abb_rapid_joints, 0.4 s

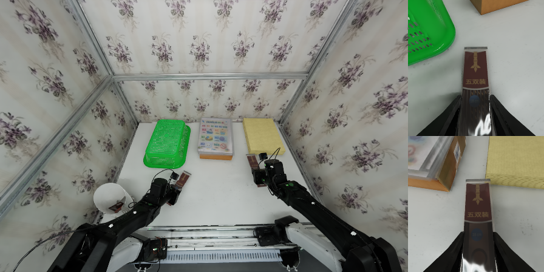R joints 8 58 26 -17 7 7, 275 -277 84, 68 -1 -73, -1 -100 0, 47. L joints -23 74 15 12 8 7, 255 167 18, 58 -38 -72, -55 -83 0, 46. Camera -40 43 786, 65 -6 -76, -10 -99 0
T_ROB_R: MoveAbsJ [8.0,58.4,26.4,-17.3,7.1,6.5], vmax, fine, tool0;
T_ROB_R: g_MoveTo 46.8;
T_ROB_L: MoveAbsJ [-23.4,74.2,14.8,12.4,8.2,7.1], vmax, fine, tool0;
T_ROB_L: g_MoveTo 45.9;

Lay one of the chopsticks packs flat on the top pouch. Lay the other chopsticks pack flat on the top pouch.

T_ROB_R: MoveAbsJ [8.0,58.4,26.4,-17.2,7.1,6.5], vmax, fine, tool0;
T_ROB_R: g_MoveTo 34.4;
T_ROB_L: MoveAbsJ [-23.0,62.9,21.8,-6.0,8.5,7.4], vmax, fine, tool0;
T_ROB_L: g_MoveTo 34.2;
